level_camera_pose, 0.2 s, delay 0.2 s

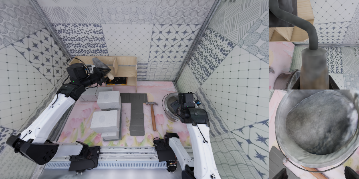R 304 558 270, 29 83 48, 47 31 -82, 79. L -168 378 451, 64 20 74, 21 -97 8, 29. Camera 804, 0 78 63, 100 0 0
R576639317529583548547531418079 L458594363564520574521403508029

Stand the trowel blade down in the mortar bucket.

R571635325538567563568526432080 L462586345576516563526404493000
